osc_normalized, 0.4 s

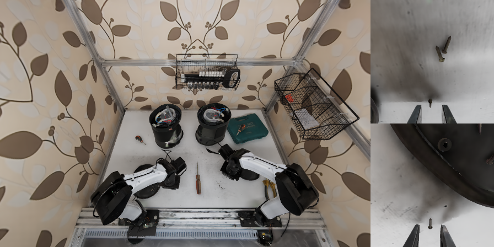R 209 -175 22, 0 1 -100, -55 -84 -1, 21. L 152 150 24, 0 0 -100, -12 -99 0, 22. Camera -97 55 909, 61 2 -79, 1 -100 -2

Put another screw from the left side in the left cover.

[-0.019, 0.010, -0.062, -0.012, 0.000, 0.014, 0.53, -0.006, 0.019, -0.073, 0.018, 0.004, -0.042, 0.52]
